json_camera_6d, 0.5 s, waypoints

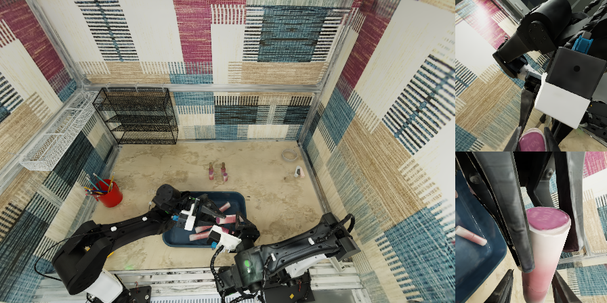R 30 228 665, -23 -58 78, 41 -79 -46, 41. L -22 218 628, 89 29 -34, -26 96 13, 24. Camera 911, 2 -66 -75
{"right": {"position": [0.030, 0.228, 0.665], "rotation": [-0.880, -0.219, -0.421, 0.415, -0.786, -0.459], "gripper": 0.041}, "left": {"position": [-0.022, 0.218, 0.628], "rotation": [-0.367, 0.031, -0.930, -0.257, 0.957, 0.133], "gripper": 0.024}}

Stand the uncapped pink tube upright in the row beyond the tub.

{"right": {"position": [0.030, 0.228, 0.665], "rotation": [-0.878, -0.214, -0.427, 0.414, -0.786, -0.458], "gripper": 0.000}, "left": {"position": [-0.022, 0.218, 0.629], "rotation": [-0.371, 0.028, -0.928, -0.256, 0.958, 0.131], "gripper": 0.000}}
